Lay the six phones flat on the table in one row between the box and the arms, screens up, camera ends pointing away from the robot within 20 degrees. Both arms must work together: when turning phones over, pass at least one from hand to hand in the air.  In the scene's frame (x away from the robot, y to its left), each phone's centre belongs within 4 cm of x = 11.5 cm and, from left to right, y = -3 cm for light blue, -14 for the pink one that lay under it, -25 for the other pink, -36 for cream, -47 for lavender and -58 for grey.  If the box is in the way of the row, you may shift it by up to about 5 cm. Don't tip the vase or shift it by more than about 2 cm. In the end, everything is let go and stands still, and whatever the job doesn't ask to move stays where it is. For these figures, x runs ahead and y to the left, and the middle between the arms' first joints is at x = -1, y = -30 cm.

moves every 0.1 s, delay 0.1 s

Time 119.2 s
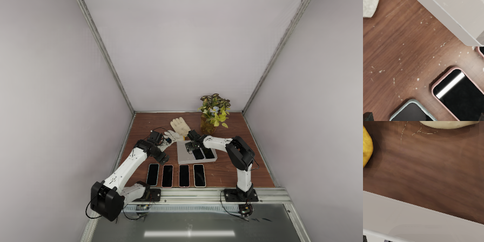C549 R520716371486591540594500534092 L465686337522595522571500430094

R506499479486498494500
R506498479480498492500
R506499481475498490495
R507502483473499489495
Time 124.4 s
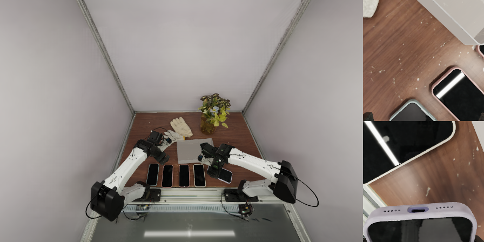C549 R549695313501600498548501588078 L465686337522595522571500430094

R505498496501442499490
R505498496501429500490
R505498496501421500490
R505498496501416500490
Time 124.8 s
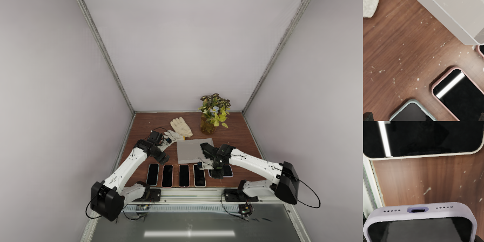C549 R550695313501600498499502600078 L465686337522595522571500430094

R505498497501414500490
R505497497501413500490
R505497497501419500490
R504498497501425500490
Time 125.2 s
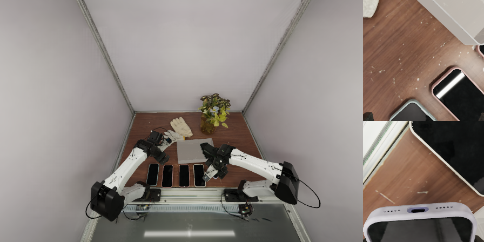C549 R550695313501600498428502569078 L465686337522595522571500430094

R510506486501443500490
R516514475501459499490
R517513474501474499490
R511519483502484501490
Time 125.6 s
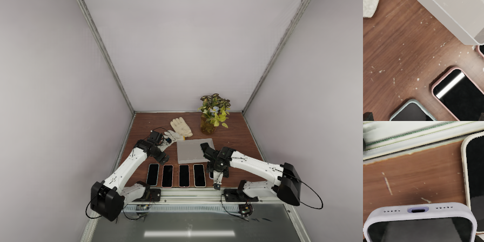C549 R553698308502600497402503522078 L465686337522595522571500430094

R504524494503492502490
R503530497502495501490
R499520499503496502490
R496516502503497503490
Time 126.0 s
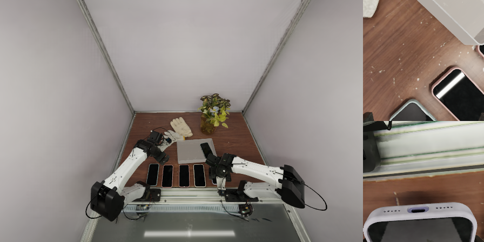C549 R556706304504600497401504513078 L465686337522595522571500430094

R496515502503498503490
R498516501502498501490
R499514500
R498511501
